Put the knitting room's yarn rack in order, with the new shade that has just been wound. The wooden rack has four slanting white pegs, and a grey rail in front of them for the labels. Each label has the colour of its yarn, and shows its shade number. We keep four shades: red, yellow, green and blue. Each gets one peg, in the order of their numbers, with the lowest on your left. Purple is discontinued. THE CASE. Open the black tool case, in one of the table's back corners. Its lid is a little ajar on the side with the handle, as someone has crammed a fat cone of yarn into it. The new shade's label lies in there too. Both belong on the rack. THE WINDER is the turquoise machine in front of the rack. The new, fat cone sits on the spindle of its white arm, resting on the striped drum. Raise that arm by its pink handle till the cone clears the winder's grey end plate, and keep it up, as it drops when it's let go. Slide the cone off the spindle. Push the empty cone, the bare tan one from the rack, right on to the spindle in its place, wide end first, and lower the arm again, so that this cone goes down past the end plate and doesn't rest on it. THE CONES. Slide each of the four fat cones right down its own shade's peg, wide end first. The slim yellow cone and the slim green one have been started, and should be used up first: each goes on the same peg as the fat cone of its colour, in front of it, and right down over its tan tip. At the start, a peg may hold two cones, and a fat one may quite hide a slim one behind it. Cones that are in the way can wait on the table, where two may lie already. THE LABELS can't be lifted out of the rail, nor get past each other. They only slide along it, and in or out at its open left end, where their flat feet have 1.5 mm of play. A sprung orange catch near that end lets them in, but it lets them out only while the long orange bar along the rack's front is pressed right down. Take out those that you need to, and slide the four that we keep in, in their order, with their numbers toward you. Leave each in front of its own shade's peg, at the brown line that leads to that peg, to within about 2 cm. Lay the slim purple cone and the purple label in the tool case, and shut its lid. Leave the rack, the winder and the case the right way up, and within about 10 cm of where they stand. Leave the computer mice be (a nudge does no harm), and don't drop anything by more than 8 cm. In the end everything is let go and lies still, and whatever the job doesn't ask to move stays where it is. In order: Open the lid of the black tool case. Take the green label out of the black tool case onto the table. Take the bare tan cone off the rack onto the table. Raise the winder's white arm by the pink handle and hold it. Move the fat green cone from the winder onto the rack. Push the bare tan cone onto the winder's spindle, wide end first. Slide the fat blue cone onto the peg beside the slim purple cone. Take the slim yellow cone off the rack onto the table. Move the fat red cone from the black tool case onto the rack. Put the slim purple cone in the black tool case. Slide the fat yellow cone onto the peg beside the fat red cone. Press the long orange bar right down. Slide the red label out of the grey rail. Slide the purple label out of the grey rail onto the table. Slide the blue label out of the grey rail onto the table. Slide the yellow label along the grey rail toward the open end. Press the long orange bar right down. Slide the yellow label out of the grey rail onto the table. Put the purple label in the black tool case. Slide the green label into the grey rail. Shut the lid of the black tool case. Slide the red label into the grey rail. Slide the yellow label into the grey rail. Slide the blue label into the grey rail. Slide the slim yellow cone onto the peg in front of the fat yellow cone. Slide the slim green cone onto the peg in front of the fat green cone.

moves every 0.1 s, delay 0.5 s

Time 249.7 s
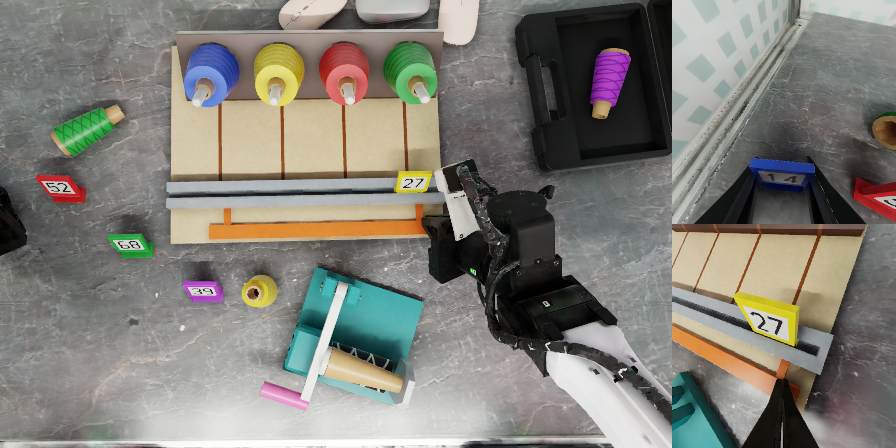C584 R538675273459579545589526537000 L385674282466567566591506541044

R507473494497505496540 L499503499500500500540
R510465499500509494540 L499501500500500500540
R506461511509518489540 L500500500500500500537
R500454524518526485529 L500500499500500500506
R486450531526528487521 L501500496499500500500
R482447536531530490507 L503500493498500500500
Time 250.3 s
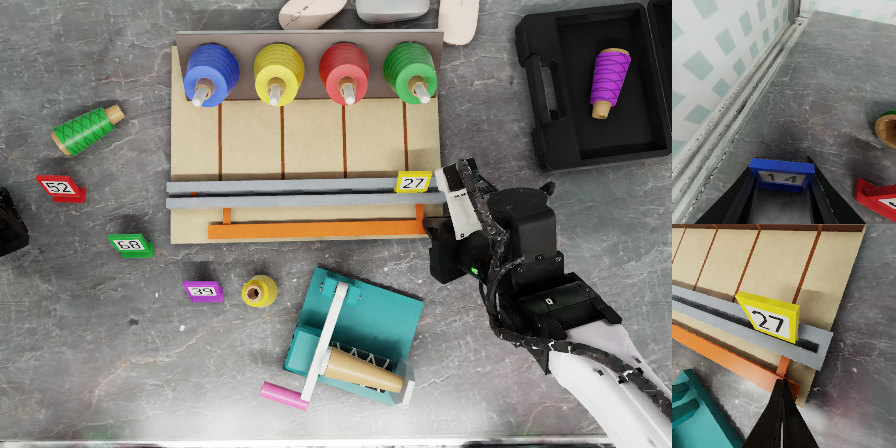C584 R538674271460582542590526535008 L385675282466567566591506541046

R486456536530525496500 L505495486
R487465535528520500500 L507489480497500500500
R493478532520514503500 L507481479
R494484528515509504500 L507478480499499500500
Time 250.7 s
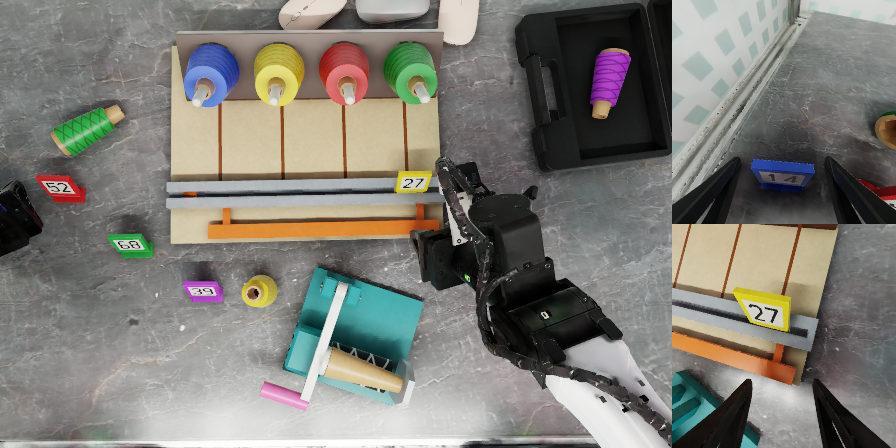C584 R538669270481586547597509523068 L385675282466566566591506541085

R494481523512505505500 L506485484499499500500
R493476520512504506500 L506492486499500500500
R492472519512503506500 L505498490
R492472519512503506500 L504500493
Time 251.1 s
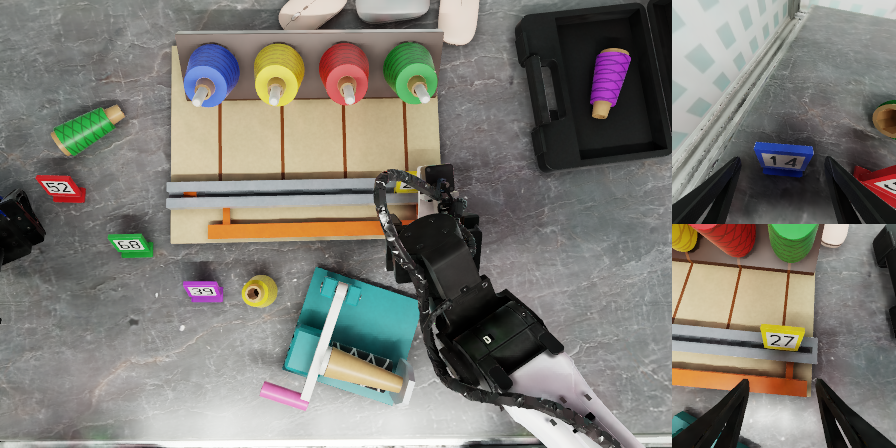C584 R534667275497578563600497509068 L386672278466567566591505541085

R493472518512503506500 L503499495
R493472518512503506500 L503498496
R493474516511503506500 L502498496
R495478512509502505500 L502498497
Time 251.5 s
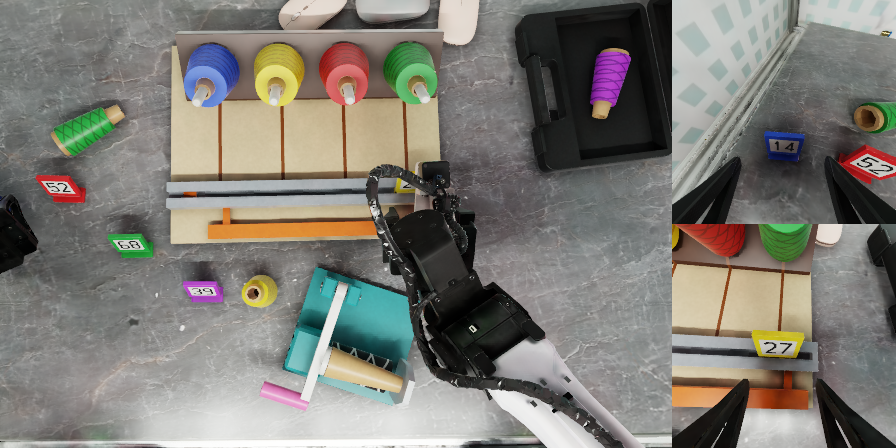C584 R534669276499578563600496507068 L387668275466566567591505541085

R497484507506501503500 L502498497
R498490503503500502500 L501500498
R499495501 L500501498
hold
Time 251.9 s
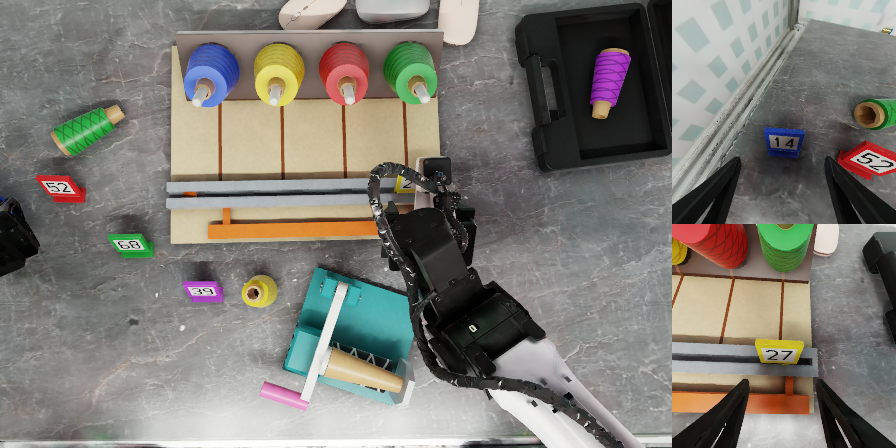C584 R533666279498574567600498505068 L388668275466566567591505541085

R500502498
R500502498
R500502498
R500502498
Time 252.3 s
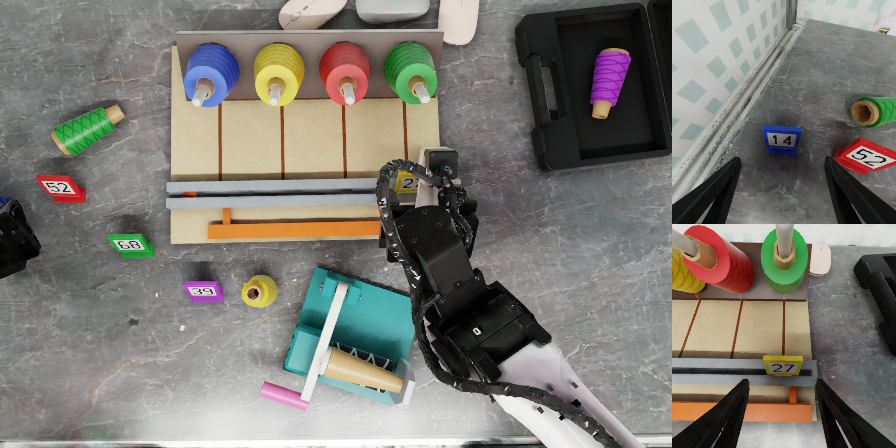C584 R532662281496570571600501504068 L388668274466566567591505541085

R500502498
R500502498
R500502498
R500502498
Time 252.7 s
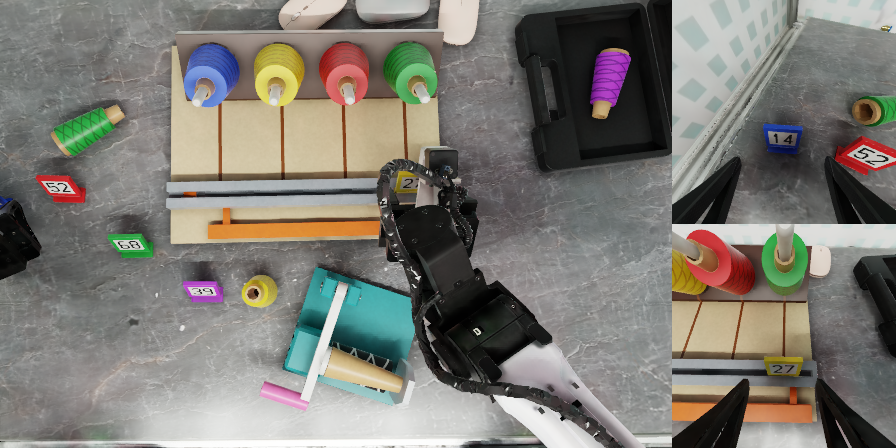C584 R532662281496570571600501504068 L388668274466567566591506541085

R500502498
R499503501
R498504504500499500500
R498509510
R498513516501499501500
R497519520
R499522522500499500500
R499518518500499499500
R499513514
R499508510
R499506508
R497507506500500499493
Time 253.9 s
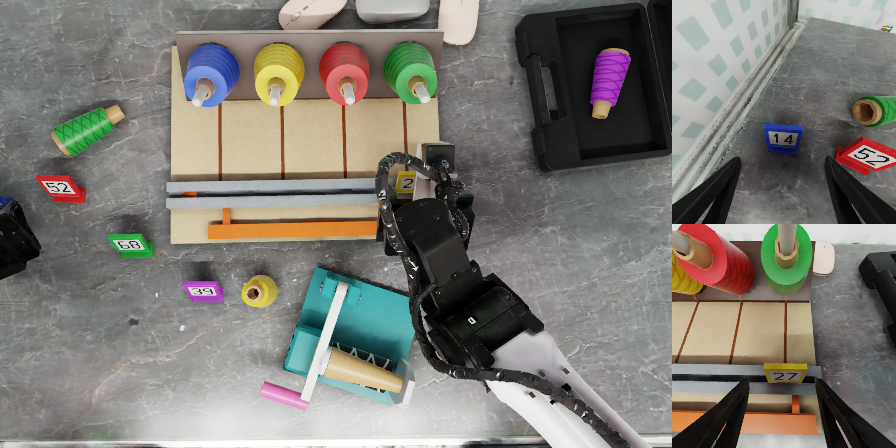C584 R532666284496571570600502504068 L388668274466567566591506541085

R494507505499501499493
R484507504499502499495
R477508503499503498500
R464510500498502498500
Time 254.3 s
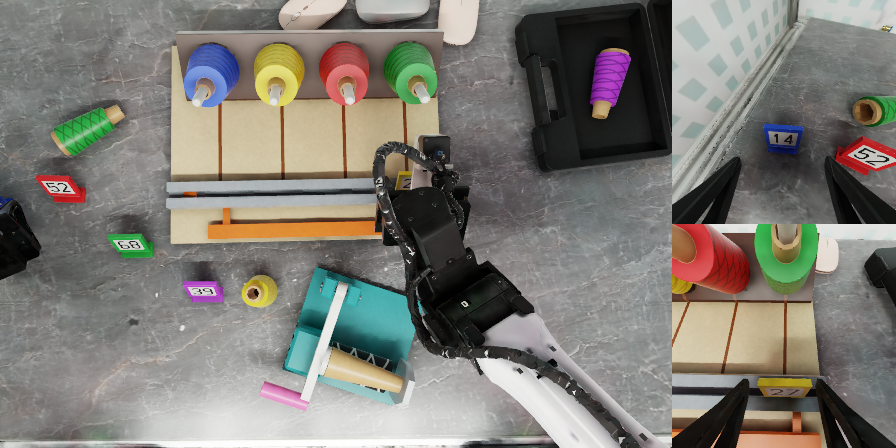C584 R532668286496570571600502504068 L388668274466567566591506541085

R459512499497502497500
R462513499497503497500
R467513499498503497500
R479514498498503497500
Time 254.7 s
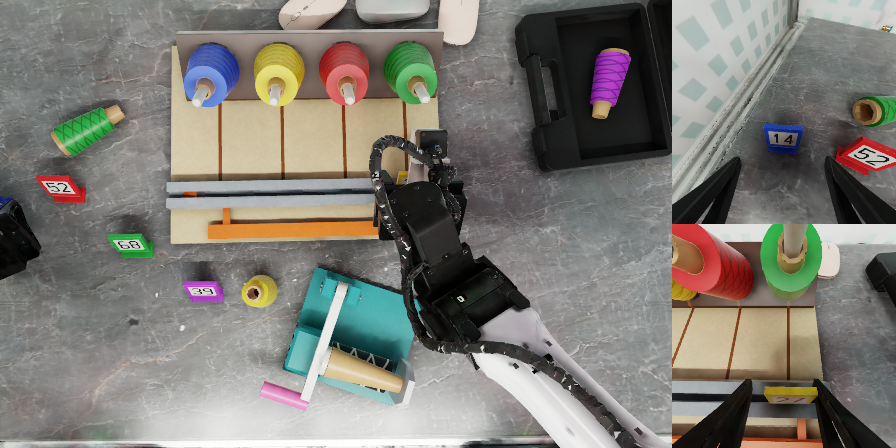C584 R529667288495570572600503504061 L388668274466567566591506541085

R488514498498502497500
R497513499498502496500
R501513500498502496500
R502512500498502496500
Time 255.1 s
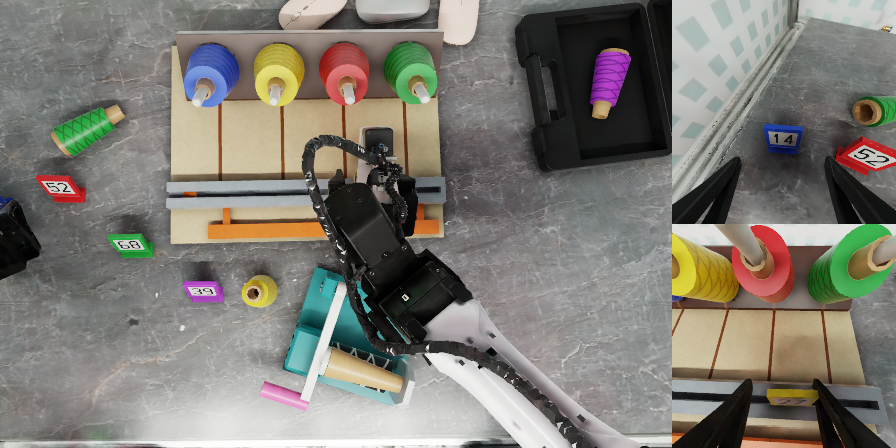C584 R512666288493570572600504506061 L388668274466567566591506541085

R501513499499502497500
R501513499499502497500
R502513499499502497500
R501511500499501497500
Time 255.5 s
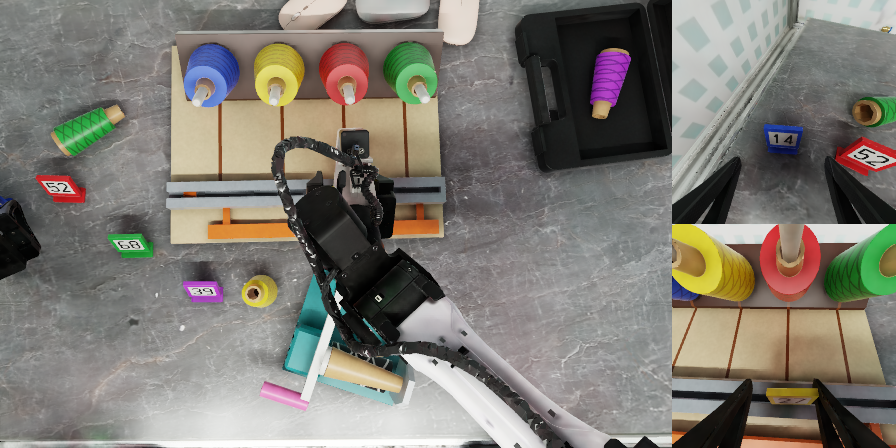C584 R509666288493570571600504506061 L388668274466566566591506541085

R501505501
hold
R499498501
hold
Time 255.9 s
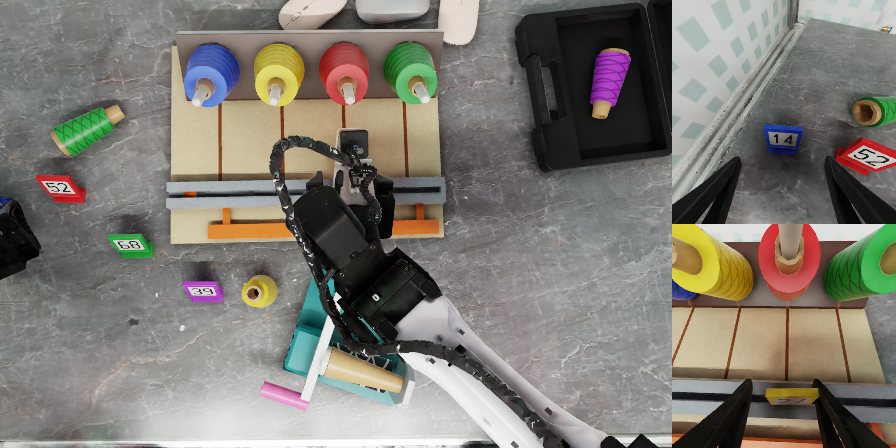C584 R509668287495571571600502505061 L388668274466566566591506541085

hold
hold
hold
R500500500500500500508 L505499496498497499500
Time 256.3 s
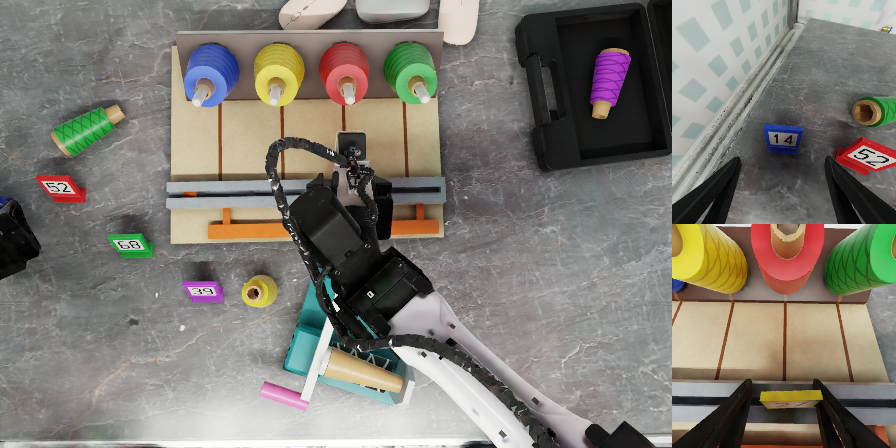C584 R509670288497571571600501504061 L388668274466566566591506541085

R500500500500500500508 L510498493497495499500
R502498496499500500505 L530491491497493500483
R504496492 L546485490497492500483
R506490483498500499500 L561483491498493500490
R508483474497499499500 L564484491498491500500
R510478466493494500460 L565485493499491501500
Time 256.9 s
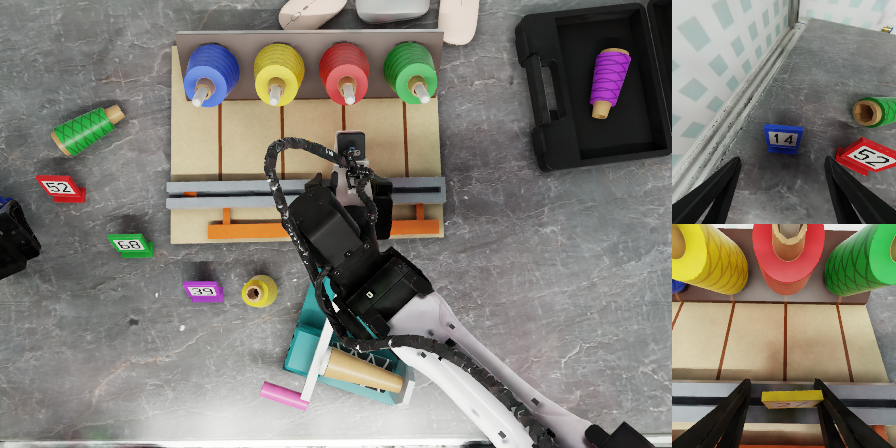C584 R509670288497571571600501504068 L389668274465567566590505542085

R511476462490490501460 L566484494500490501500
R527483462483480506460 L566489493499491501500
R543493461478472509471 L566495493497492502500
R560503468480470513482 L567498492495495501500
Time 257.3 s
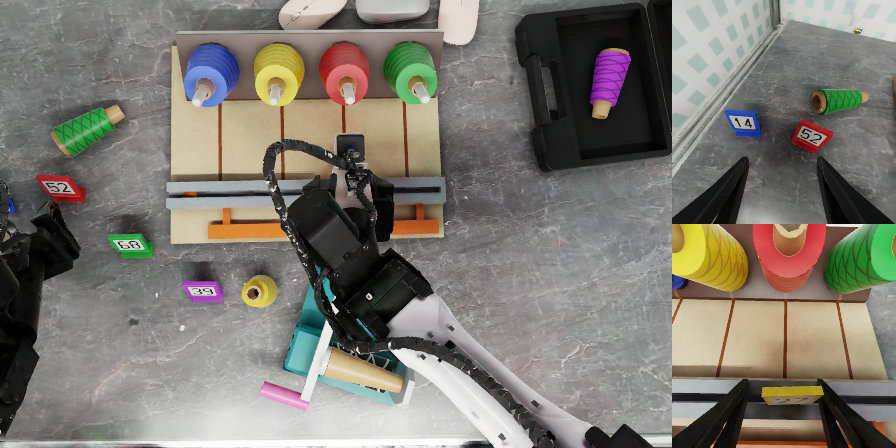C584 R509669285497572569600500505068 L411663274467567566591505540069

R561506474486471516500 L568499493494498500500
R541514479492474515500 L568499493493501499500
R523517484496478514500 L569500493492503500500
R505517489499485510500 L570502493491506502500
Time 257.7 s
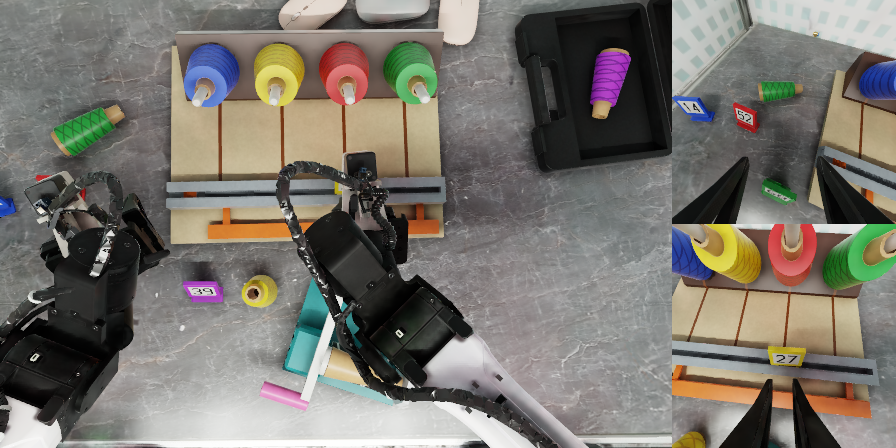C584 R516661276486578561598505516000 L440657276470567568592502538069

R498517492499490507500 L571503493491508503500
R495512494500493505500 L571505494492511504500
R496508495500495504500 L572507494494514505500
R497504495500496503500 L565508495497516506500
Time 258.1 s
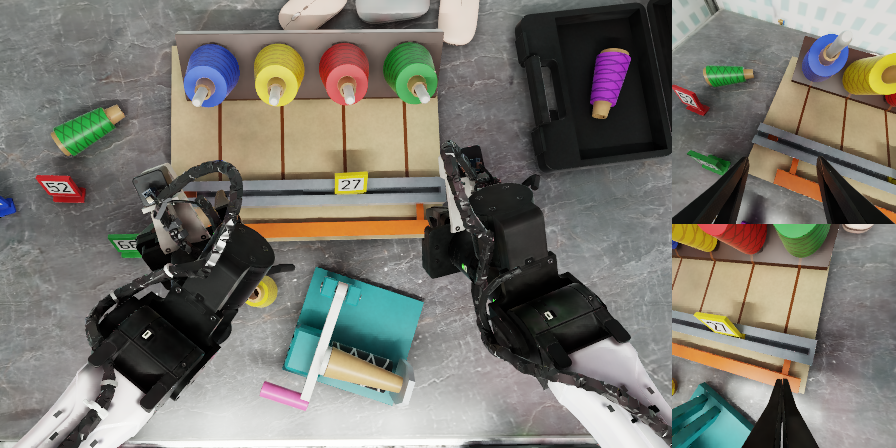C584 R540665273470583547594519527000 L467656277478571567594498533069

R498502496500497503500 L558509496499517507500
R498502496500497503500 L538511499501515507500
R498502496500497503500 L526511504502513506500
R498502496500498502500 L511514507501508506500
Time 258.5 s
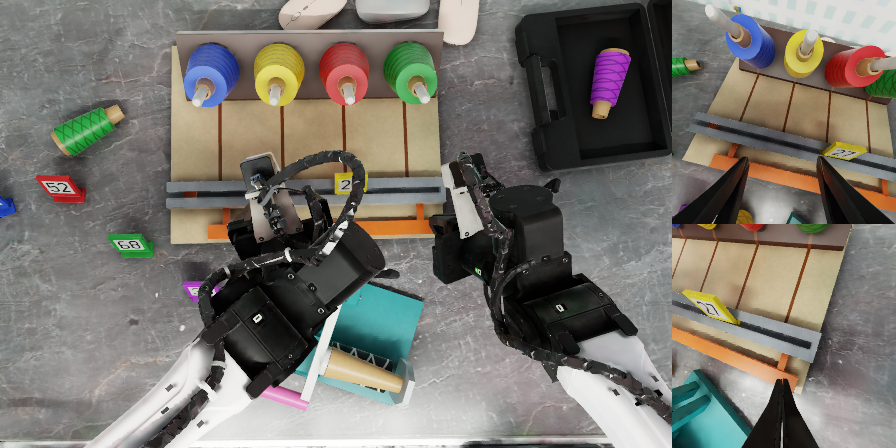C584 R539669272464583544592522533000 L495655279488573567598497521069

R499501497 L503517508499504505500
L500517505498502505500
L499513503498502505500
L498509502498502504500
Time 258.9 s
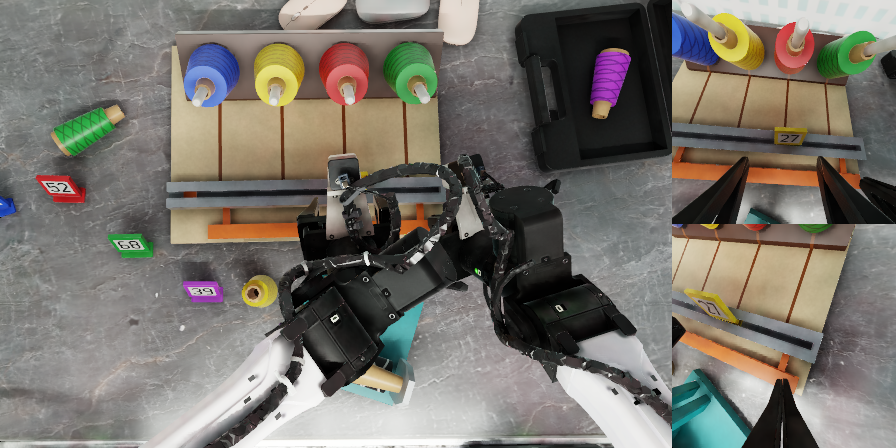C584 R539669272463582544591523534000 L510657279496572570600498507069

L498507502499501504500
L497507501498501504500
L497508501498501504500
L497507501498501504500
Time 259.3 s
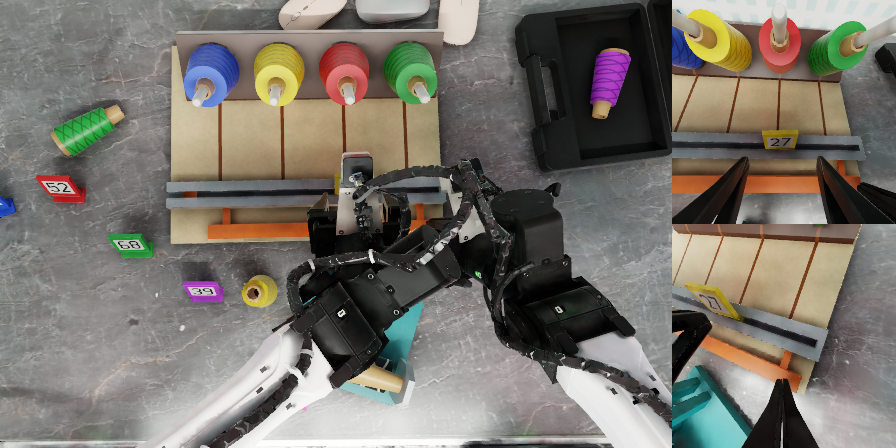C584 R538670271461582543590525535000 L512659280497571570600500504069

L498505501499501503500
hold
hold
hold
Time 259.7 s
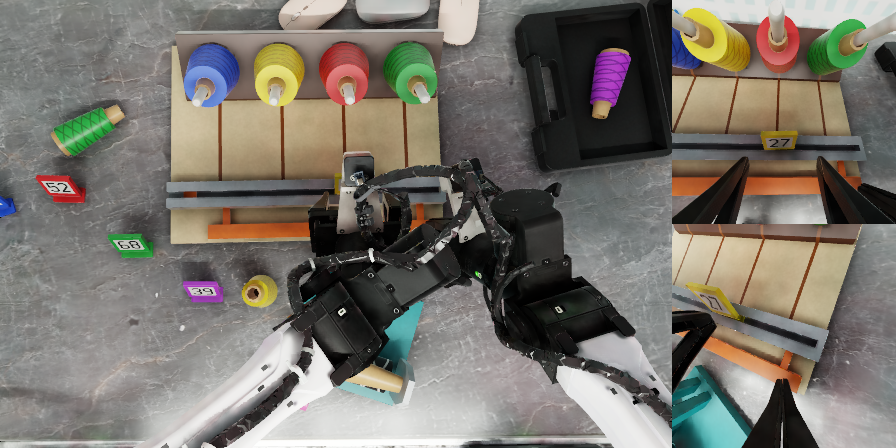C584 R538670271461582543590525535000 L512660280497571570600500504069

hold
hold
hold
R500504501500500500500 L500501502
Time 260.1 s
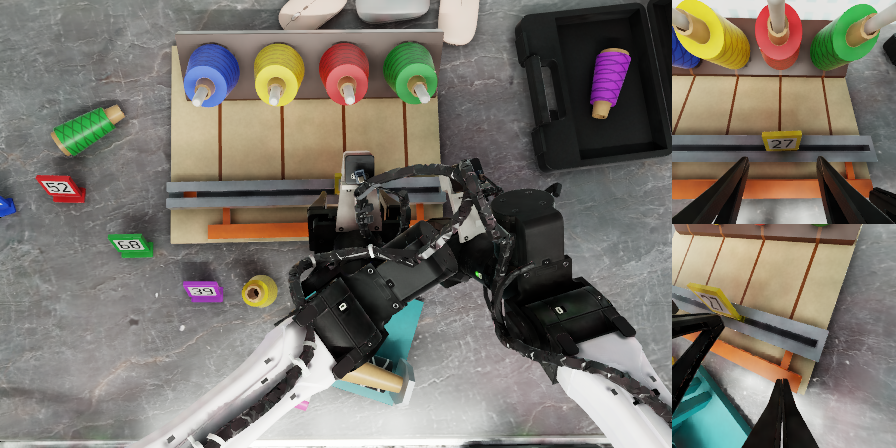C584 R538669271461581543590525535000 L511661280496572569600503503068

R500506503501500501500 L501502504
R500513503 L502507510
R499519503 L502512515
R499523501 L501517518
R499523499498499500500 L501518518
R498515500 L502513514
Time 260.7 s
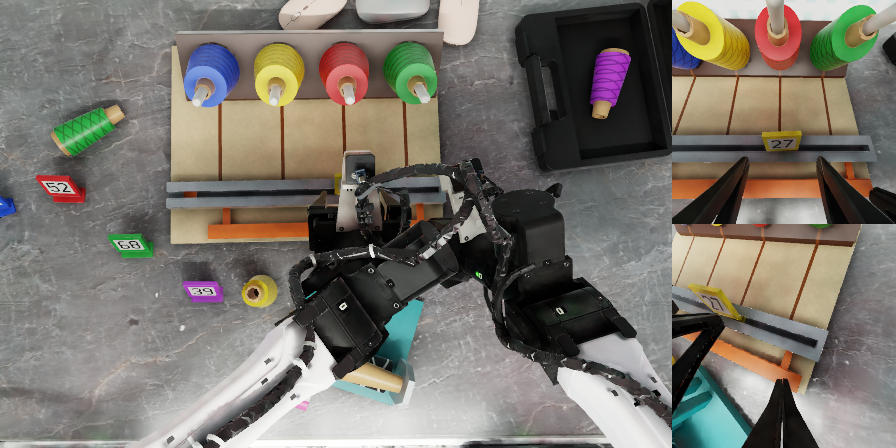C584 R539670271461581544590525535000 L511661281496572569600503503068

R499511500 L504507511
R499513497496499499500 L505502507
R500513496496499499500 L505500504
R500513496496500499500 L501501503501501498483
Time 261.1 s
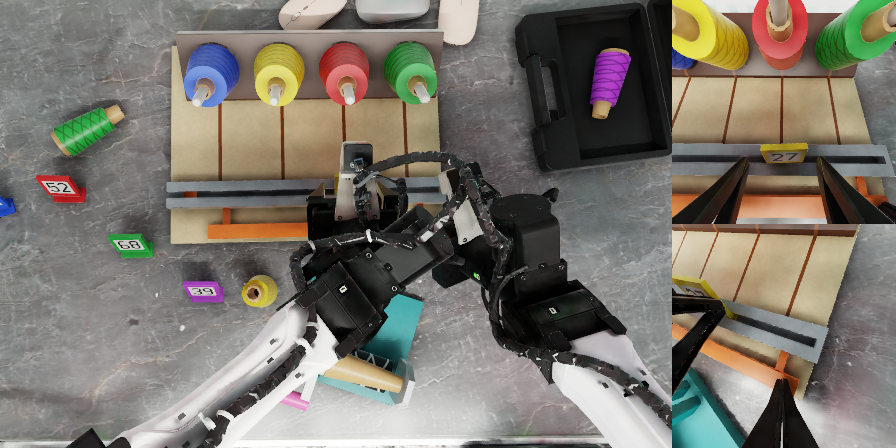C584 R539674271461580545590525535000 L510666285494573568600505503068

R500513496496499499500 L497501503501501498483
R500512496496500499500 L487501503502501498491
R500508496497500499500 L476501502
R500507495497500499500 L464494503504501498500
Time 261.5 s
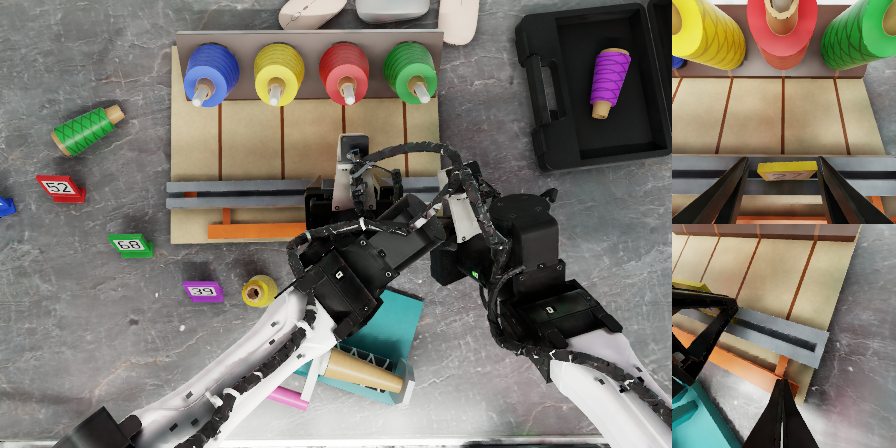C584 R539674272460579546590525536000 L510668287495573569600504503068

R500506495497500499500 L455489505506501497500
R501506495497500499500 L454489505509501498500
R501506495497500499500 L460489503512501498500
R501506495497500499500 L462491501509502498500
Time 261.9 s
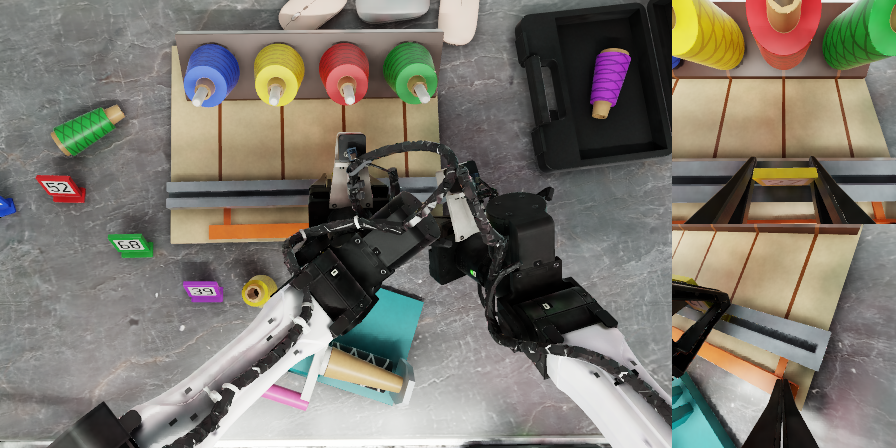C584 R538675272460580545590525536000 L508670288496572569600504502052

R501506495497500499500 L458492500506503498500
R501506495497500499500 L451492502503502499500
R501506495497500499500 L449492502503502499500
R501506495497500499500 L452492500502503499500
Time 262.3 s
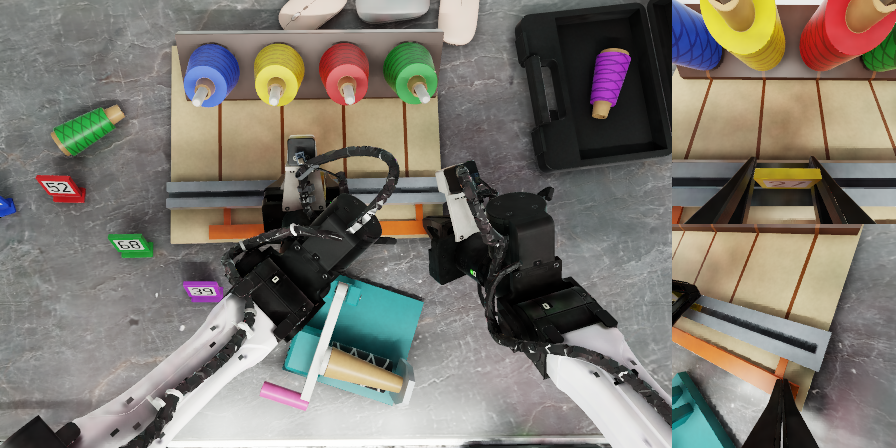C584 R538675272460580545590525536000 L492670288495569572600504503052

R501506495497500499500 L455492499503504498500
R501506495497500499500 L459493499502504498500
R501506495497500499500 L463492499503503498500
R501506495497500499500 L471492499503503499500
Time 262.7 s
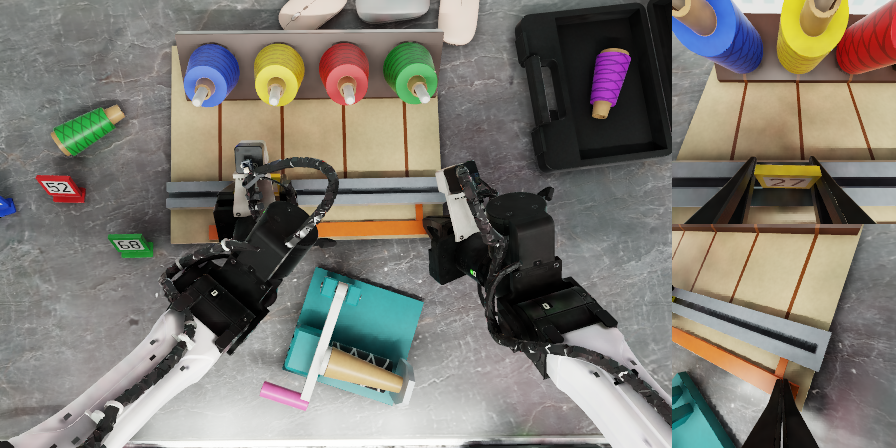C584 R538675272460580545590525536000 L476670287494567574600504504052

R501506495497500499500 L475491498503503498500
R501506495497500499500 L478492499503503498500
R501506495497500499500 L477492500504503498500
R501506495497500499500 L482493501504502498500
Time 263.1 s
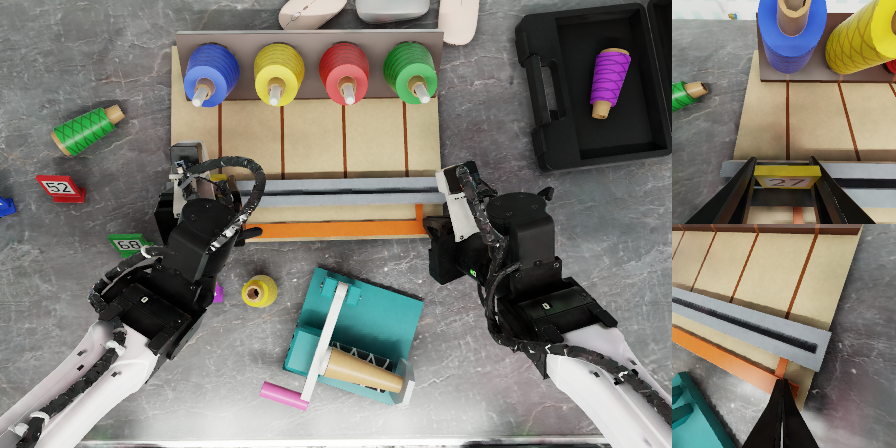C584 R538675272460580545590525536000 L461670287494568573600504504052

R501506495497500499500 L486493501504501498500
R501506495497500499500 L494493500503501498500
R501506495497500499500 L498493499503502498500
R501506495497500499500 L500493498503502499500
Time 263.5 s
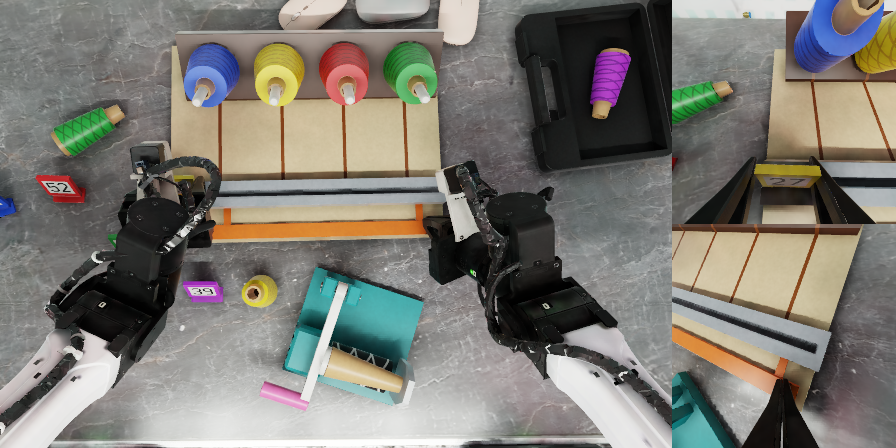C584 R538675272460580545590525536000 L451670287494568573600505504052

R501506495497500499500 L500493498503501499500
R501506495497500499500 L500493497503501498500
R501506495497500499500 L500494497503501498500
R501506495497500499500 L501493499503501498460
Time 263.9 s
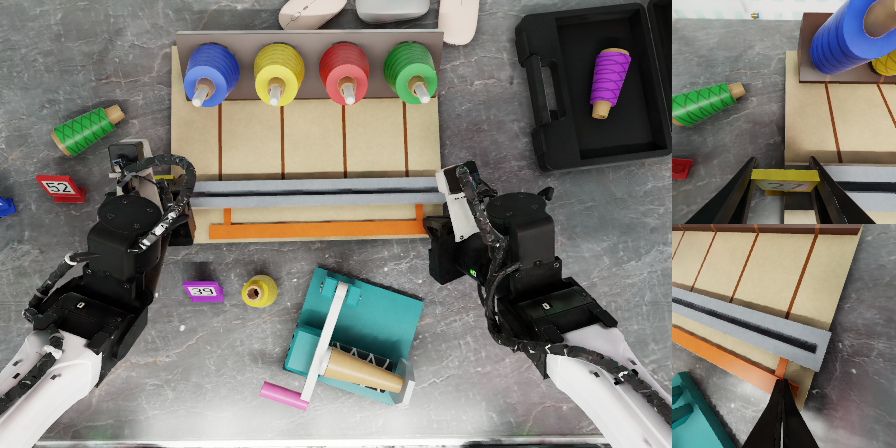C584 R538675272460580545590525536000 L447670287494568573600504504052

R501506495497500499500 L501494502503500499460
R501506495497500499500 L501495503503500499460
R501506495497500499500 L501495503503500499460
R501506495497500499500 L501495503502500499460
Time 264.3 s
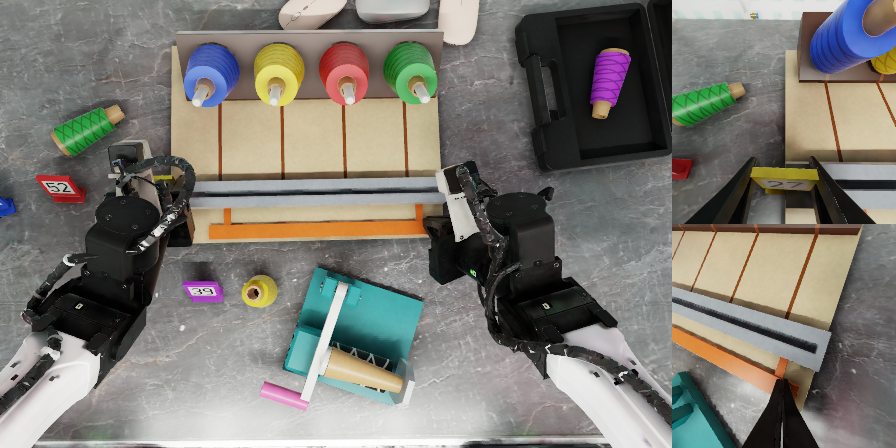C584 R538675272460580545590525536000 L446670286495568573600504503052

R501506495497500499500 L497495503502498500490
R501506495497500499500 L493495502502497502490
R501506495497500499500 L486495502502495504490
R501506495497500499500 L478495502502493506490
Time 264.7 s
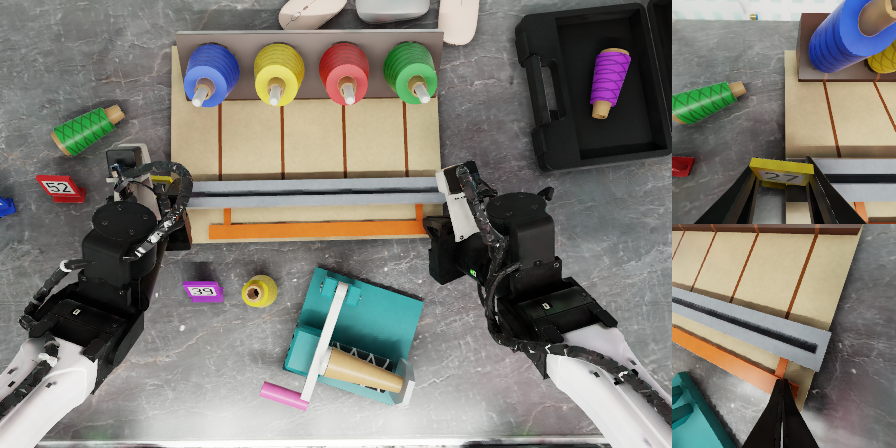C584 R538675272460580545590525536000 L446670286495567574600504503044

R501506495497500499500 L473495502502491507490
R501506495497500499500 L471494503502490508490
R501506495497500499500 L476494503502491506490
R501506495497500499500 L481497501501493505490
R501506495497500499500 L489501499499496504490
R501506495497500499500 L493503498499497503490
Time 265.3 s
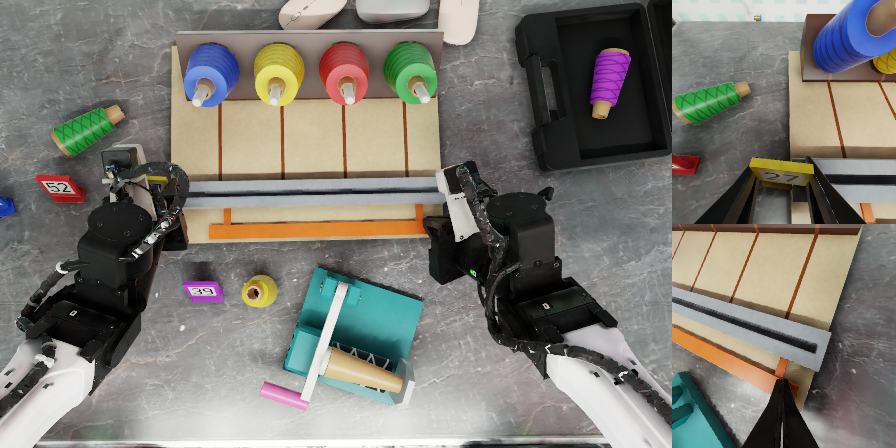C584 R538675273460580545590525536000 L443669286492567574600506506044

R501506495497500499500 L495503498498498503490
R501506495497500499500 L495503498498498503490
R501506495497500499500 L495503498498498503490
R501506495497500499500 L495503498498498502490
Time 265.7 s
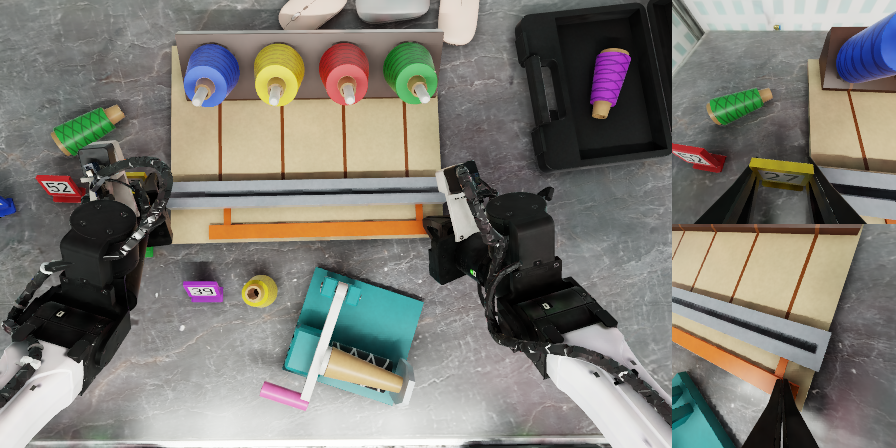C584 R538675273460580545590525536000 L438667287485564575599509512044

R501506495497500499500 L496503498
R501506495497500499500 L497503498
R501506495497500499500 L498503499
R501506495497500499500
